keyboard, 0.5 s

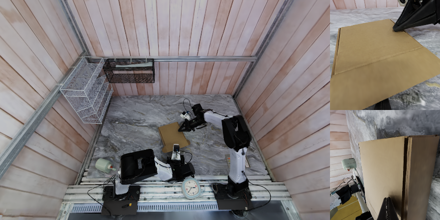R 98 812 486, -81 58 -13, 56 82 14, 0. L 59 839 345, 2 37 93, 100 2 -3, 0. Camera 878, 0 77 64, 100 1 0

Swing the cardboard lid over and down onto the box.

R> f1 s1 L> s1
